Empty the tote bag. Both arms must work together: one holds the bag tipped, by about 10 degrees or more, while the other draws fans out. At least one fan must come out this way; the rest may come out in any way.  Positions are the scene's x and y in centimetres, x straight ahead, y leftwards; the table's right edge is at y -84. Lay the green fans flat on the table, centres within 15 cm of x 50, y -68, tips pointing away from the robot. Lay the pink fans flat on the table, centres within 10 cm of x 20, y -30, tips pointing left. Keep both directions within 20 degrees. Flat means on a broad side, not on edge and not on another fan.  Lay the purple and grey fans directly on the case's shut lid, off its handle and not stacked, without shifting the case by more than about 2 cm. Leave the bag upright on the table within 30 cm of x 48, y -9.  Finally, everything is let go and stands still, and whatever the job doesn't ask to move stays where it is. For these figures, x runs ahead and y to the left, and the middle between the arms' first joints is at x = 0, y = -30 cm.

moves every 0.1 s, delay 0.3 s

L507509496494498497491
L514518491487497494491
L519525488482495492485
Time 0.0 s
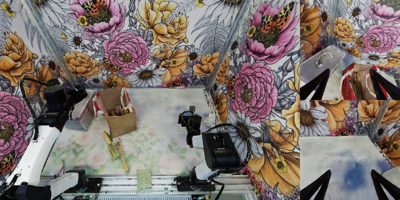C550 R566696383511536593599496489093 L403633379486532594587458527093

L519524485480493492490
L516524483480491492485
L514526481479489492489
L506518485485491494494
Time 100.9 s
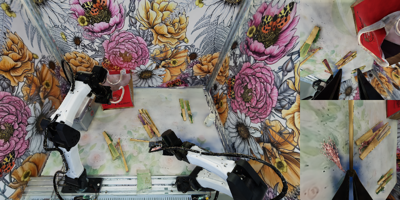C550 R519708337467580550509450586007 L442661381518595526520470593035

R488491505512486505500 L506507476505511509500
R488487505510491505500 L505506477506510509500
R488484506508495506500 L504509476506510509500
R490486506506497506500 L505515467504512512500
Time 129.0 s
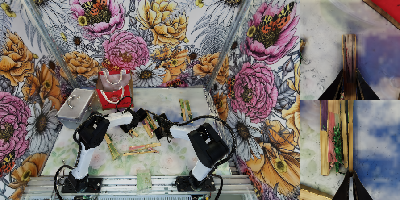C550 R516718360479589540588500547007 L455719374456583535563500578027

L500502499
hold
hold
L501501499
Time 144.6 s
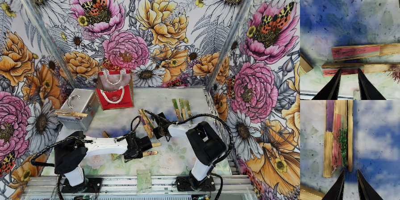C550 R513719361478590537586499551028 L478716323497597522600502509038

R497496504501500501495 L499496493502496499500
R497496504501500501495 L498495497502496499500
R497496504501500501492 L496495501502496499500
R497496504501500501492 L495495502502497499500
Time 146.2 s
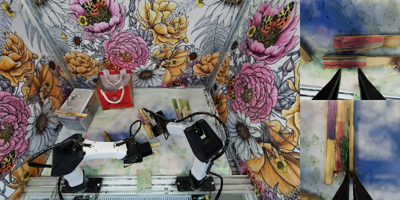C550 R511718365477589539586499551007 L477715318495597523599502512038

L467486508507487504510
L460493508508484506510
L464497507507486505506
L464498509508485505500
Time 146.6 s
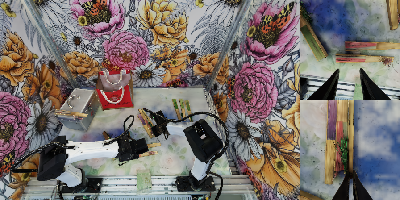C550 R511718365477589539586499552007 L472704320496596529598498519049

L466501510508485505500
L465503510508485505500
L476502508506490504500
L481502507505492503500
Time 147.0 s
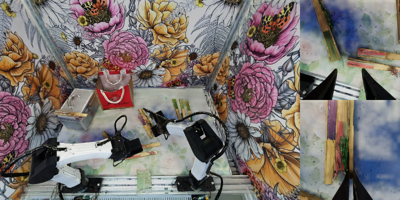C550 R511718365477590538586500552007 L461703322488593535594500533057

L483503506505493503500
L482504506504492503500
L484503505504493502500
L487502505503494502500
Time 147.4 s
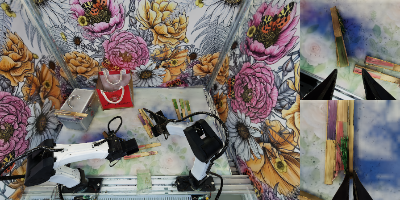C550 R511718365477589538586500551007 L454703324481590539590501543057

L488503505503495502500
L489503505503495502500
L488503504503496502500
L490503504503496502500
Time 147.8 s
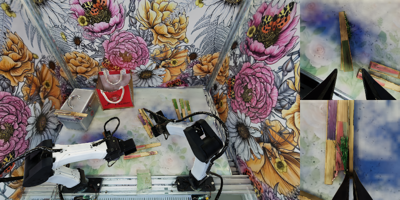C550 R511718365477589539586500551007 L449704325477589540587501549057

L494502503502497501500
L497502503
L498502503
L498502502
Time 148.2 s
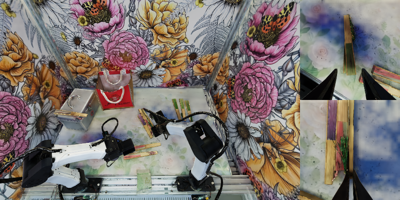C550 R511718365477589539586500551007 L446704326474587541585501552057

L499502502
L499502502
L499502502
L499502501
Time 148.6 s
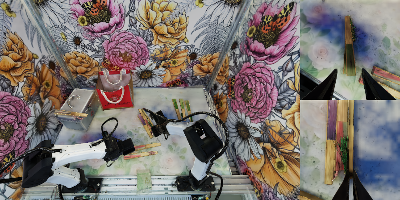C550 R511718365477589539586500551007 L446704326474587542585500553057

L500502500
hold
hold
hold
R500485500 L496512506500497501500
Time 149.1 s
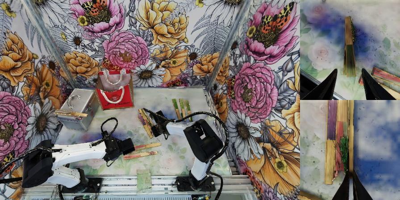C550 R511718365477589539586500551007 L446704326473587542584500554057

R500470501 L493522512500494500500
R500466501 L492523513500494500500
R509459498502502499500 L496517513500497499500
R519458495503503496500 L500511513
R523466493502504495500 L501507511
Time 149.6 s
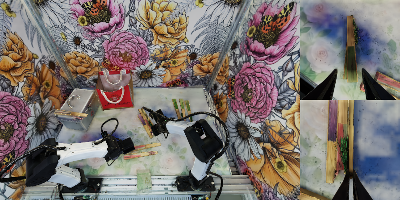C550 R510715365478590538586500551007 L443709328470587540582502557057

R533474493502506493500 L501507507
R543482493503507490500 L503507504
R551486492503509488500 L502507502
R555492490504509487500 L501506501
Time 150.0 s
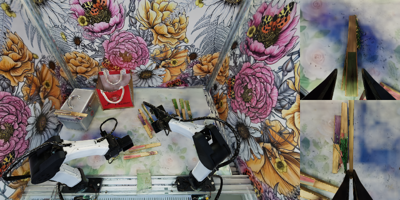C550 R512704365479589541586498550007 L441713331469587539580501560057

R557498487503508486500 L501505501
R557502487502508485500 L502504501
R557502488502508485500 L501504501
R556500489503508485500 L501504501
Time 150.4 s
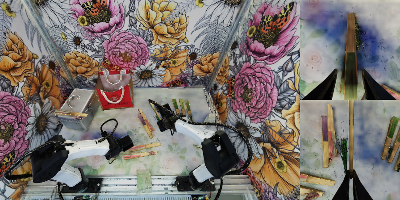C550 R524698365489588546590489542007 L442714332470587540580501560057

R555500489503508485500 L501504500
R555499489503507485500 L501503500500501500495
R555499489503507485500 L501501500500501500495
R554500488503507485500 L501500500500501500492
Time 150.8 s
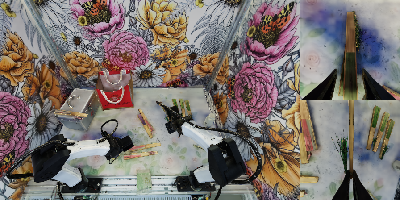C550 R539699362504587548592478533007 L442716332470587540580500559057

R553499489503507485500 L501500501500501500492
R552498491504507485500 L501500501500501500492
R552497493504507486500 L501500500500501500492
R552498493505507486500 L500500500499501500492
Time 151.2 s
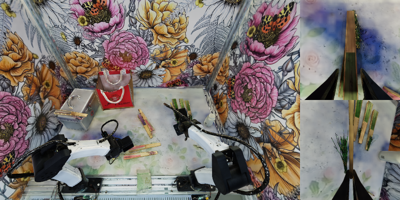C550 R555699360519585549591466524007 L442716332470587540580500559049

R551499493505507485500 L500500500499501501492
R549499493505507485500 L500500500499501501492
R546504494504507485500 L500500500500500500492
R544509495504507485500 L500500500500500500492
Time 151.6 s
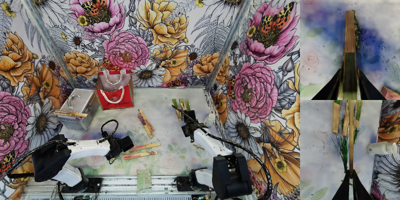C550 R570699358532581549588456515007 L442716332471587540581500559037

R541516496504507485500 L500500500500500500492
R540521497503507485500 L500500500500500500492
R528514499503505489500 L500500500500500500495
R518503501504503492500 L500489500500500500495
